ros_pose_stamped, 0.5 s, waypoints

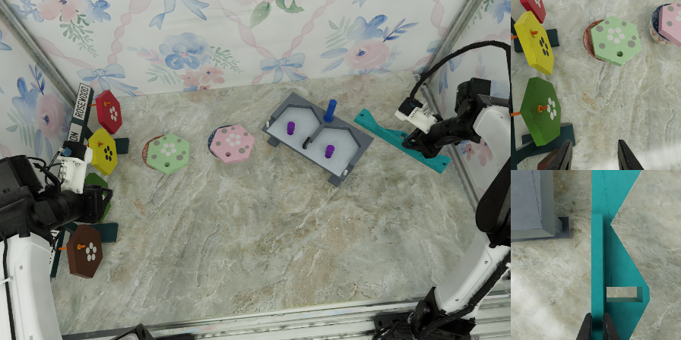R 438 -383 95, 33 35 -88, 69 -73 -3, 9. L 312 364 227, 59 -17 -79, -22 -97 5, 38. Camera 3 52 853, 47 -2 -88, -9 -100 -2
right_pose: {position: {x: 0.4382, y: -0.3826, z: 0.0947}, orientation: {x: -0.901, y: -0.355, z: -0.224, w: 0.106}}
right_gripper: {position: 0.0088}
left_pose: {position: {x: 0.3117, y: 0.3644, z: 0.2265}, orientation: {x: 0.941, y: -0.099, z: 0.319, w: 0.059}}
left_gripper: {position: 0.0383}

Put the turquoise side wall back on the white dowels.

right_pose: {position: {x: 0.4126, y: -0.4028, z: 0.2129}, orientation: {x: -0.879, y: -0.372, z: -0.285, w: 0.089}}
right_gripper: {position: 0.0000}
left_pose: {position: {x: 0.3115, y: 0.3643, z: 0.2263}, orientation: {x: 0.941, y: -0.099, z: 0.319, w: 0.059}}
left_gripper: {position: 0.0385}
